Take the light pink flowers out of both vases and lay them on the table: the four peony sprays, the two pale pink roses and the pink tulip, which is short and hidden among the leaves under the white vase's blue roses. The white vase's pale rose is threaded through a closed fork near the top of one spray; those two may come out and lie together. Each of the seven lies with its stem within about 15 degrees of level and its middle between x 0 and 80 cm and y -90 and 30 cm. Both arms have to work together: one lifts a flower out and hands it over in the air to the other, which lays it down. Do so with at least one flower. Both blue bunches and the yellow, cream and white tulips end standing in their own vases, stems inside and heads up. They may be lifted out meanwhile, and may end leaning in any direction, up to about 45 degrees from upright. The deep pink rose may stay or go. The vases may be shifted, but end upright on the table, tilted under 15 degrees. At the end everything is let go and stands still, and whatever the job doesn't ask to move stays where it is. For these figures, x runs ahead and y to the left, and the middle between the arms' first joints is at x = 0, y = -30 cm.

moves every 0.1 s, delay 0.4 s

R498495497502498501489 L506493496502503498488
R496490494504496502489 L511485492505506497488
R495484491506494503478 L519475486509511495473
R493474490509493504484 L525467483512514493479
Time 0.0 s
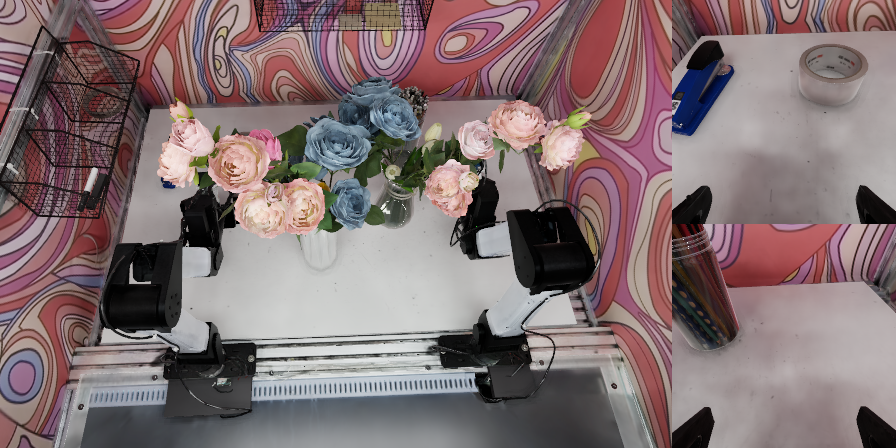C563 R578722401504534594600502495093 L425725388486545588599505513093

R493470494511494504491 L524471486510514493489
R491466492512492505480 L528468485511516492479
R490465489513490506480 L532466482512518491479
R489462485514489507471 L535464476513520490471
R487459484515488507481 L537462475514521490482
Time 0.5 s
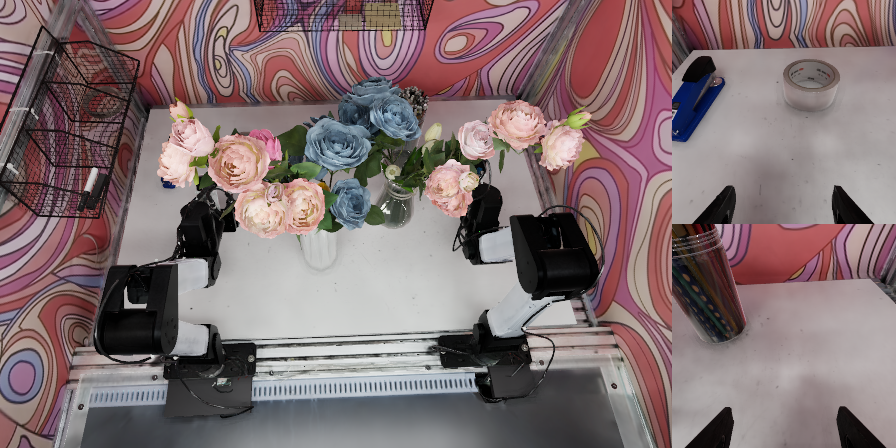C563 R578721398499533594600505500067 L430718384495538592600501505061

R485458483516486508483 L538463474513522490487
R485458482516486508493 L538464472512523490500
R484458480516485508494 L537463470512523490500
R483457479516485508500 L536464468512523490500
R483457478516485508500 L536465466511524491500
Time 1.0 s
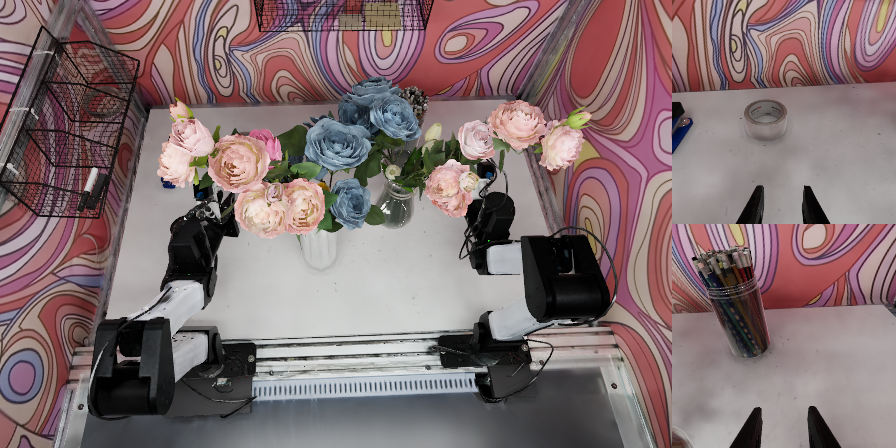C563 R575711392487520597599511511028 L440703377517519597598493484023

R484457477516485507500 L535466464511524491500
R484458475515484507500 L534464462511524492500
R484458473515484507500 L533464461511524492500
R484458472515484507500 L532462460510524492500
R484459471514484506500 L531460459510524493500
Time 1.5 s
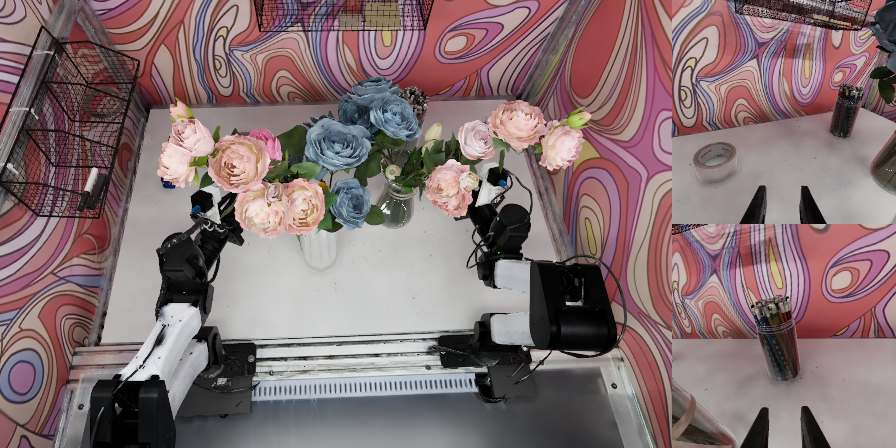C563 R571698385471502596594517528020 L453685366542496591590490458021

R484459470513484506500 L530454459511525493500
R484458470513484506500 L530446459512525493500
R483458470513483505500 L531435462514524493500
R484460472511483505500 L532429464515524494500
R488471479508488504500 L521447475511516495500
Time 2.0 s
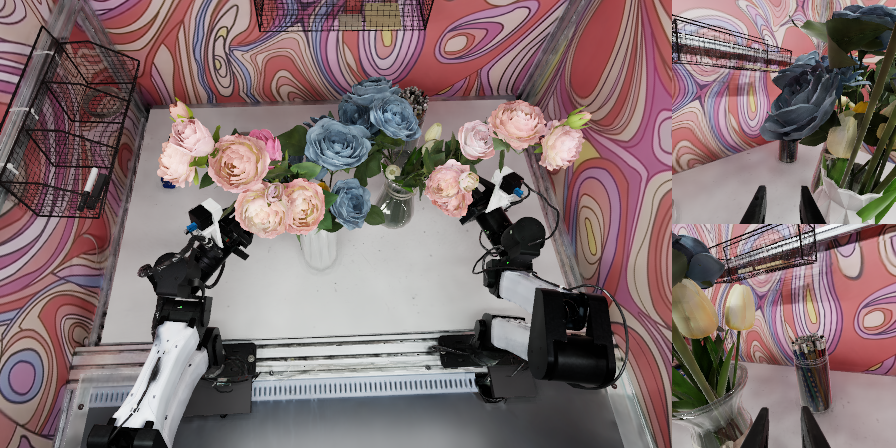C563 R567683376456483588587517547020 L465670351564477573574492433021

R492480487505492503500 L510471488506509497500
R496487494503496502500 L502490495502503498500
R498491497502498501500 L501495497
R499492498 L500495498
R499492498 L500495498
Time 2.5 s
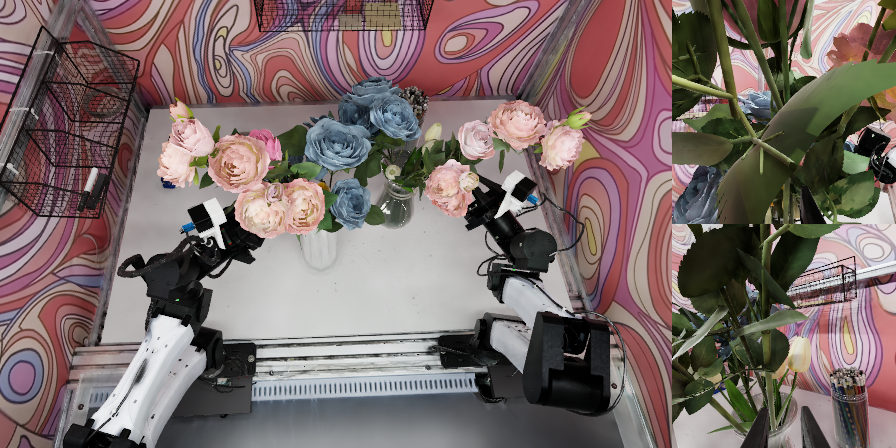C563 R563670367443469576576514563020 L476650339580464548551500414021

R500492499 L500496499
R500493499 L500496499
R500496500 L500496499
L500497500
L500497500
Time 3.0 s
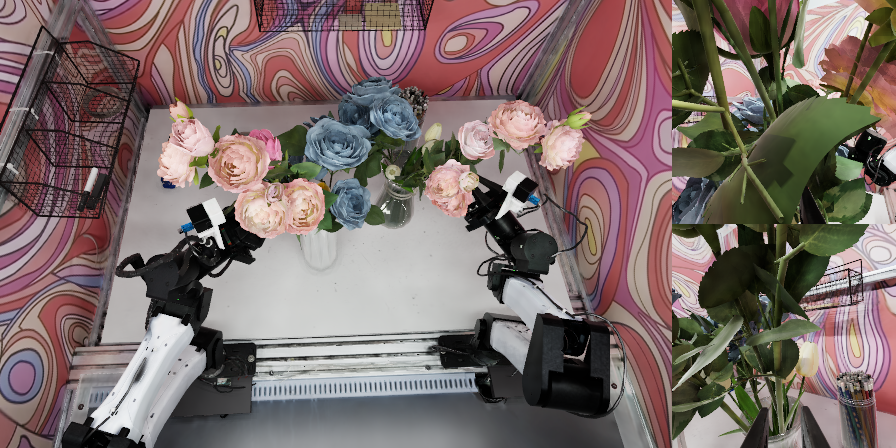C563 R562669366442467574574515565020 L477649338580463546550500413021

R501501501
R501501501
hold
hold
hold
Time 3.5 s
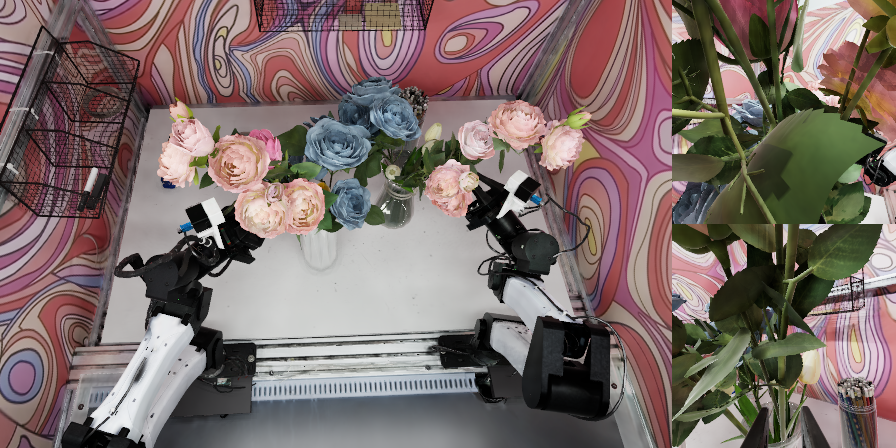C563 R562667365441466573574513566020 L477648338580462546550500413021

hold
hold
hold
hold
R496498504 L504498502
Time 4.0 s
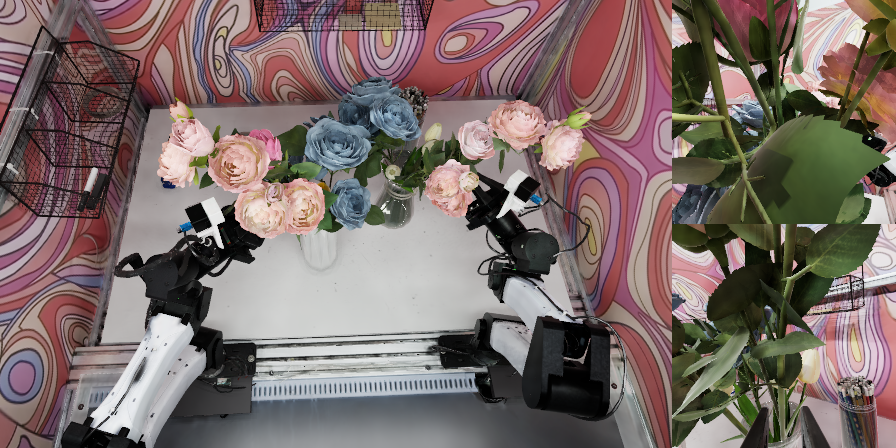C563 R562667365441466574574514565020 L477648338580462546550500413021

R493496507 L509497504499501501500
R489494513 L515494508
R488495518 L518493512
R489497521 L518495515499497501500
R490498522498503500500 L517496516500496501500
R493499518499504500500 L512497515500495501500
R495500515499504500500 L508497512501495501500
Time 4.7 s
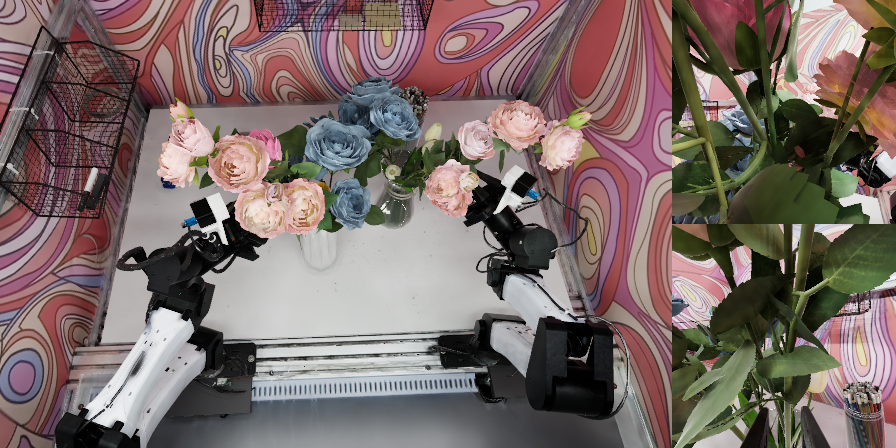C563 R559665367440465572573513567020 L480646338582462543546500411021

R499502511499504499500 L503497507501495500500
R500503508499503499500 L500498504501496500500
R501503505 L499500503501497500500
R500504504 L499501503
R500504503500501499479 L499501503501497501479
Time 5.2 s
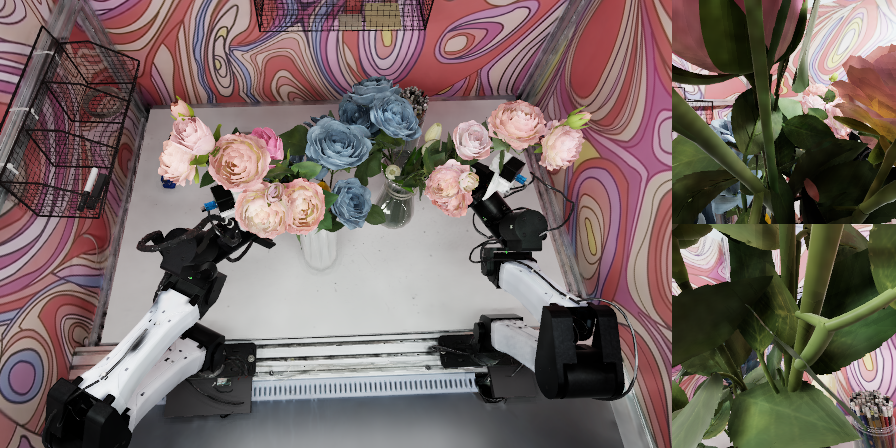C563 R554663373440466572573515567020 L487644343582463543546499411021

R500503503500501499479 L499501502501497501479
R500502502500501499494 L499500501501498501493
R500502501
R500502501 L499502502
R500502501 L499502501
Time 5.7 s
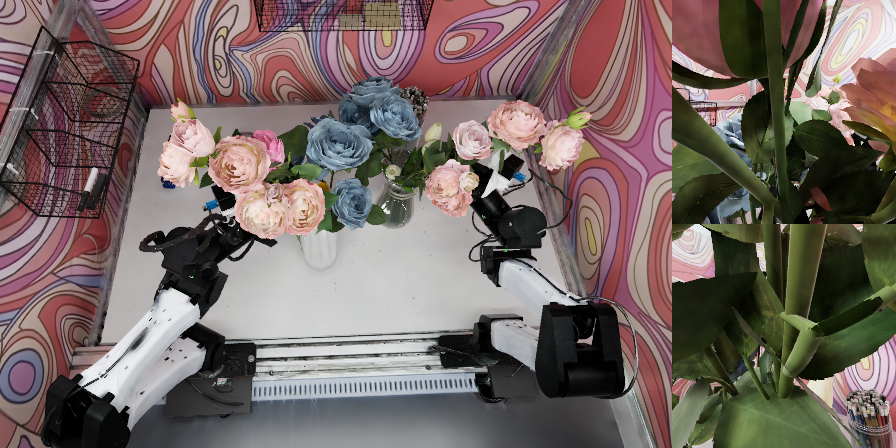C563 R555663374441466573574515566005 L487643344581463545548499412006

R502495500 L498493500501502501496
R505487498 L496485499501505502496
R509475495 L493469496502511502496
R512464491 L490454492504516501496
R513456488 L489447488504519500496
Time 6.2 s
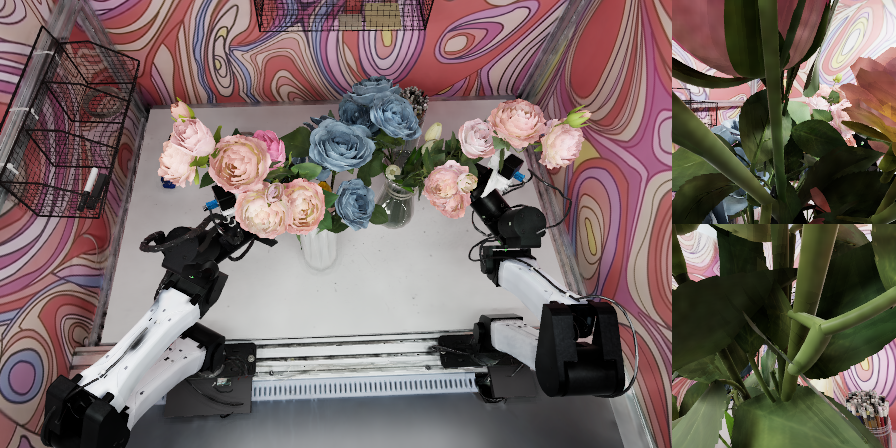C563 R554663374441466574574514566002 L487643344581463545548499412004

R512456488 L490445483505520500496
R512458488498497502498 L490443479506518500496
R513458488497497502498 L489440476507516500496
R513455487497497502498 L488436475507513500496
R513452486497497501498 L487436478505509501496
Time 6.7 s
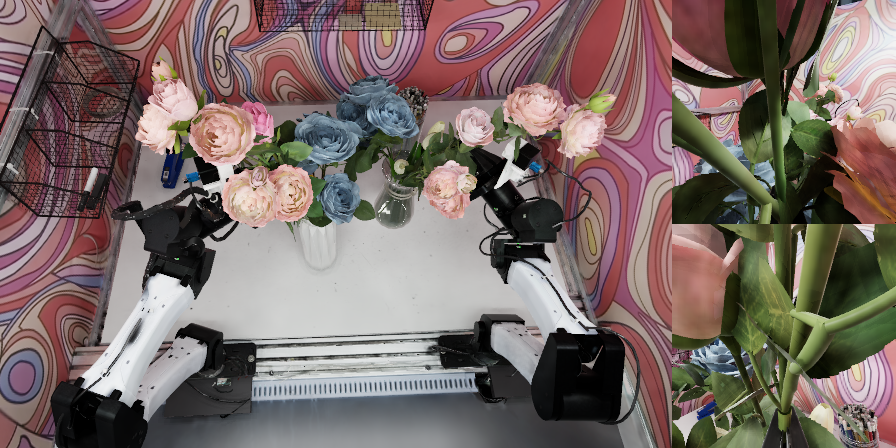C563 R558651373443466574576512564002 L483631346586465537539500408004

R513450484498497501498 L487437480503506501496
R514450484498497501498 L487439483502505501496
R514451483498497501498 L487442488499503501496
R513451484498496501498 L487444493497503501496
R513453486497496501498 L487446494496502501496
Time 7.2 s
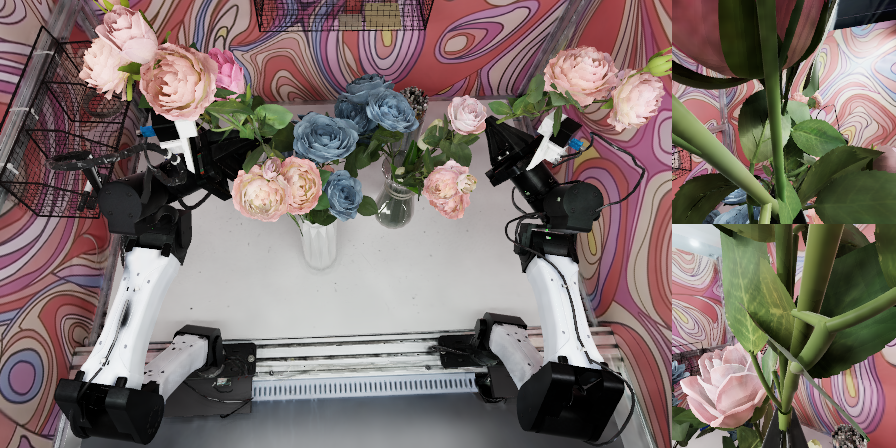C563 R565633370443466575576513564002 L479607342590463523527505404004

R513456488495496502498 L488447495494503501496
R512457487494495502498 L488448496493503501496
R511457486494495503498 L488449497491503501496
R505473489494495503498 L492469501490503501496
R500490493493494503498 L496490504488503501496
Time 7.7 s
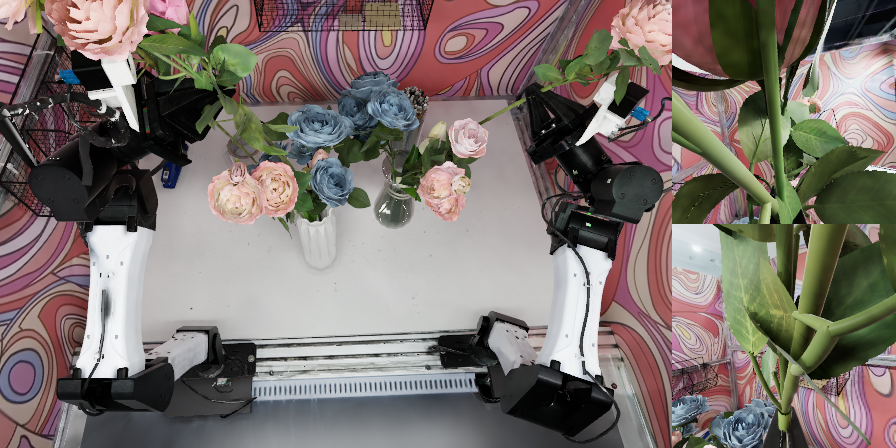C563 R572610365444463574577509563002 L473580337590462520526512404004

R497503497493495503498 L499506509487504501496
R498505498494496503498 L499508511488503501496
R498503498495497503498 L499507511489502500496
R499502497496497502498 L499506510490502500496
R498501497497498502498 L499505509492501500496
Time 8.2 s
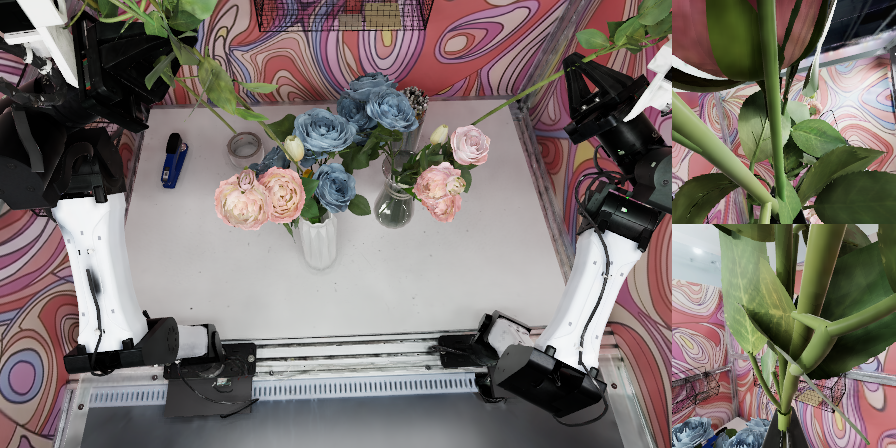C563 R577596362443464574577509564002 L470562333591462518526516405004

R499500497 L499505508494501500496
R499500498 L499504507496501500496
R499499498 L499502505
R499499498
R500499498 L500499498
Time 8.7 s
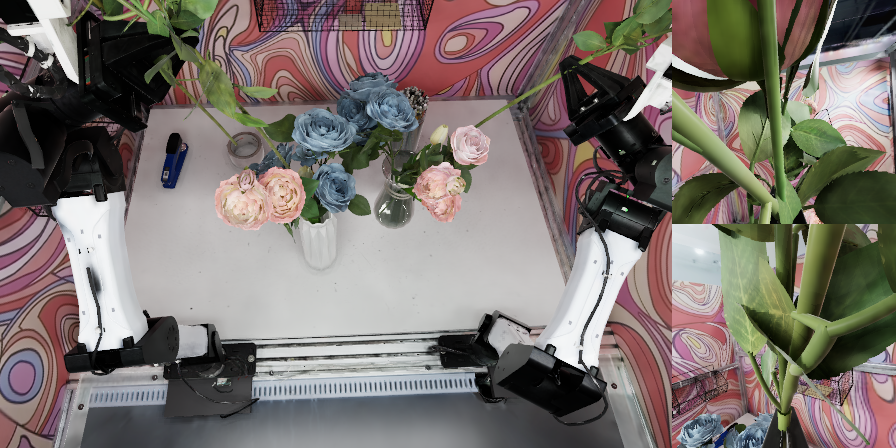C563 R576597362441466574574515566002 L470563334591464519524510403004

L501498495
L501498495
L501499496
L501499496
L501499496
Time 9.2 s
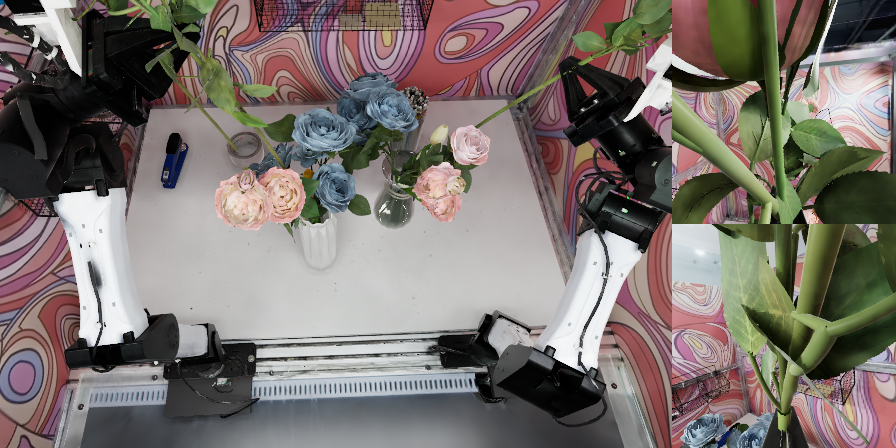C563 R576597362441466574574515566002 L469564337591464520523504403004

L500499497
L500499497
L500499497
L500499498
L500499498
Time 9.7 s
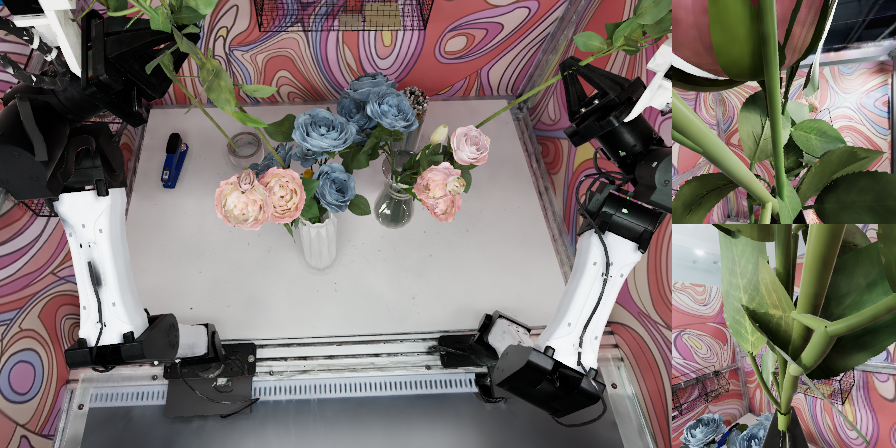C563 R576597362442466574574515566002 L469564336591464520523505403004

hold
hold
hold
R506496499498500497498 L495493500497499503496
R511491496495500494498 L489487500495499507496
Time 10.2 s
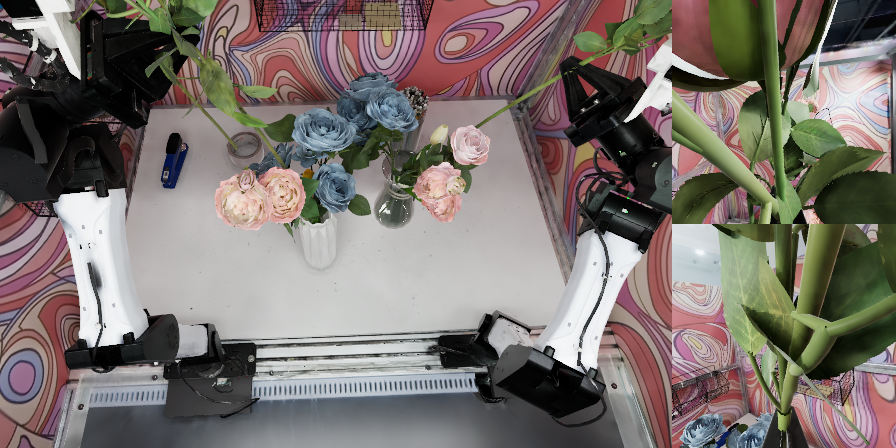C563 R576597361441466574574514566002 L469564336591464519523507403004

R511499502492499495498 L490498513492497508496
R506512508489497497498 L494517529487497507496
R503527515486496500498 L498532542481496506496
R504523514488497500498 L498526536485497504496
R504527517488498501498 L500528532487497504496
R503530518488498501498 L501533530489497504496
R502535521487498501498 L502538532489497505496
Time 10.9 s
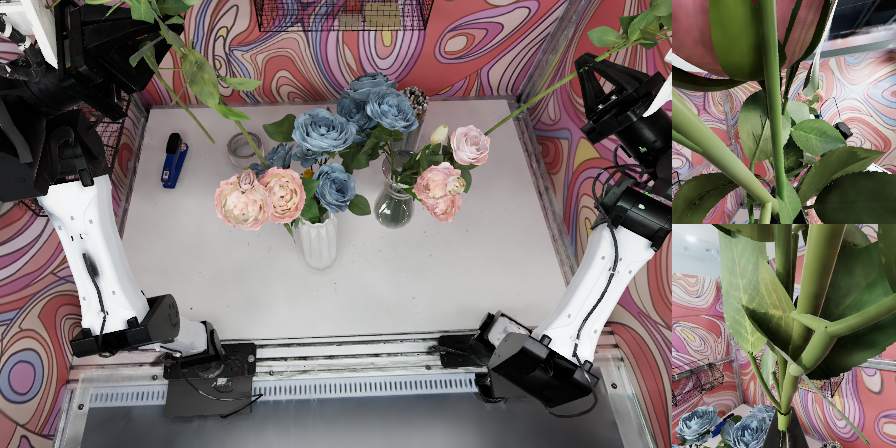C563 R580596361441473576576514563002 L466563337592471525528507404004

R502530518490498500498 L501531525492497504496
R502533519489499501498 L501534526492497504496
R502536520489499501498 L501538526492497505496
R501541522487499501498 L502542526492497505496
R503535519489500501498 L501532520494498504496
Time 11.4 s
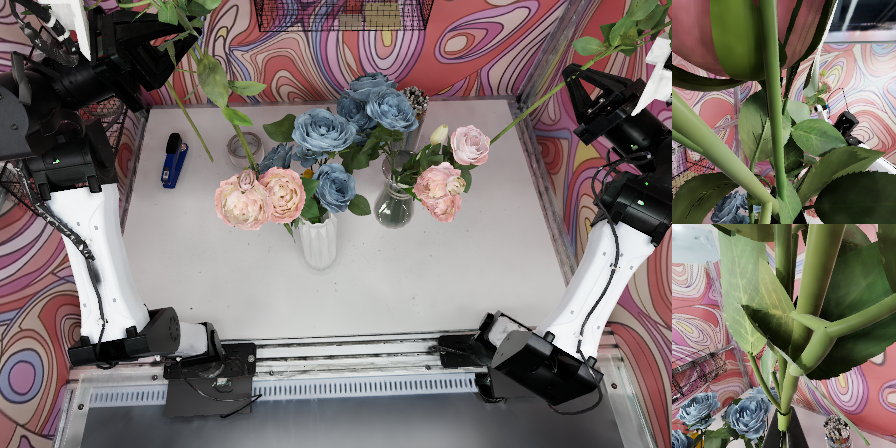C563 R581605367440483578575524562002 L466573349592479533532492406004

R504536520488501501498 L500534520494497505496
R503538519488501500498 L500536520495497505496
R502542521487500500498 L500542523494496506496
R502534517490500499498 L500534519495497505496
R502535517489500499498 L499534518495497505496
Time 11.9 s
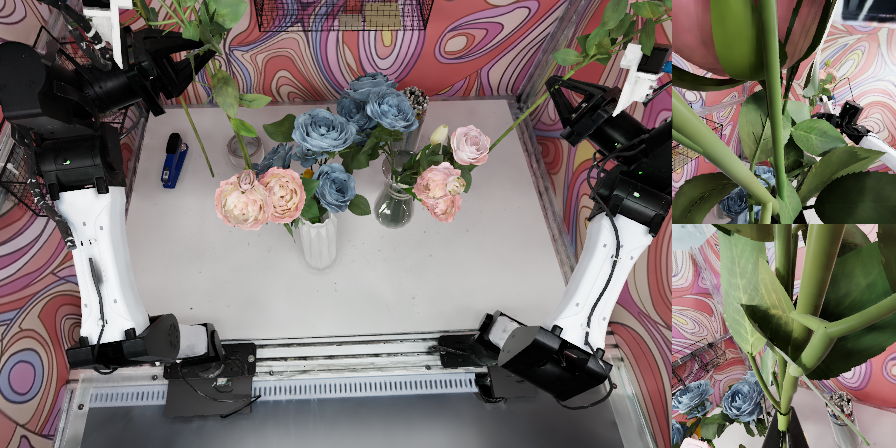C563 R582616373439493579573534559002 L466587358592487538535483408004

R501537516488500498498 L499537520495497506496
R500541518487499498498 L498545524493497507496
R499532514490499498498 L499537520494498506496
R499529512490499498498 L498540521494498507496
R498528511490499497498 L498543520493498508496
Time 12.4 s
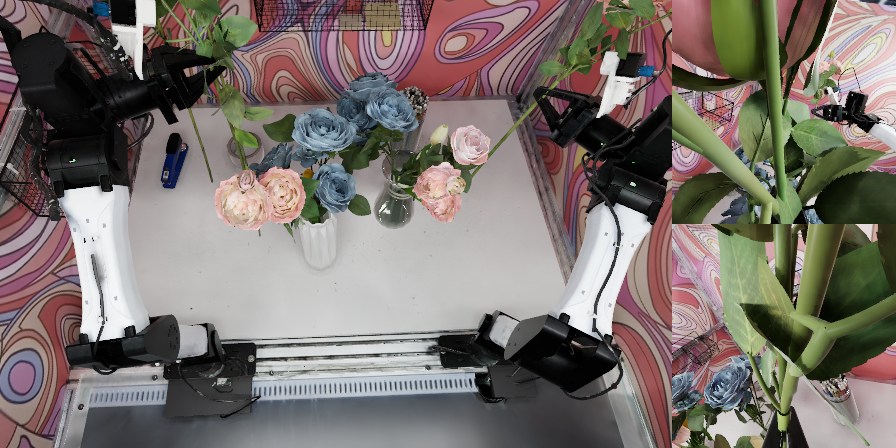C563 R583628379440503580573542553002 L465599364591495542540478411004

R498532513489498497498 L498547521493498509496
R498525511492498497498 L498539517494499507496
R498526510491498496498 L498540517494500507496
R497525509491497496498 L497542516494500508496
R497528511490497496498 L497546518493500510496
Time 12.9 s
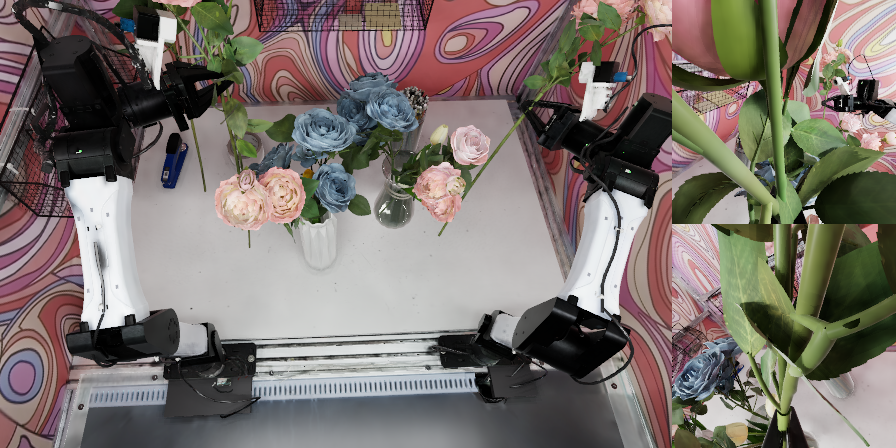C563 R584641384441517579574551544002 L464612371588507547547473416004

R497523509492497497498 L498538515494501508496
R498525508491497496498 L498540513493501508496
R498524508491497496498 L498539511494502509496
R498527510489496496498 L497543511494502510496
R497522507492496497498 L498535510495503508496
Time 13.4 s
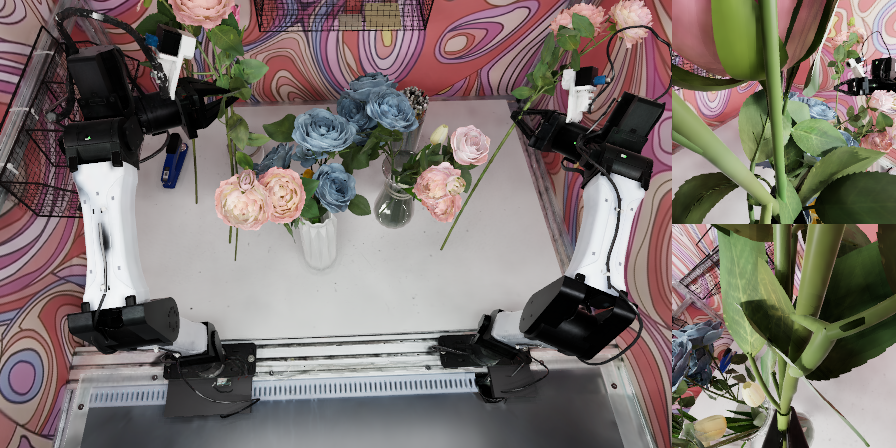C563 R585653388442530576575555536002 L462627377585520549553470421004

R497524507491496497498 L498538510494503508496
R497525506491496496498 L499540509493504509496
R497527508489495496498 L499545509492504510496
R497522507491496497498 L500536508494504508496
R498524506491495497498 L499537506494504508496
